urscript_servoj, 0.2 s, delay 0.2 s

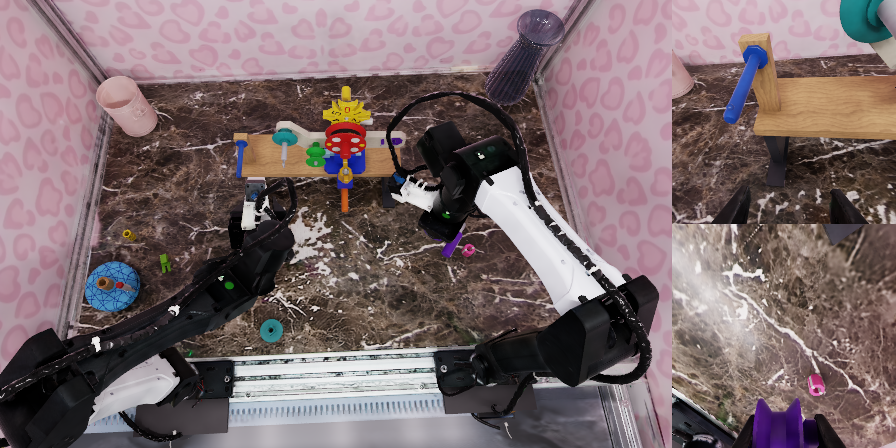R joints 21 90 79 -78 1 -33, 258 -208 153, 0 0 -100, 81 -58 0, 35. L joints -48 75 37 6 -48 -18, 317 132 162, 91 7 -40, 2 -99 -12, 49. Camera 5 -2 879, 34 -1 -94, -4 -100 0
servoj([0.3668, 1.5640, 1.3756, -1.3578, 0.0218, -0.5835]) # right
rq_move(158) # right
servoj([-0.8386, 1.3144, 0.6382, 0.0969, -0.8382, -0.3187]) # left
rq_move(120) # left

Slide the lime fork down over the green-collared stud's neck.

rq_move(197) # right
servoj([-0.6601, 1.1886, 0.6490, -0.3232, -0.5679, -0.4195]) # left
rq_move(124) # left
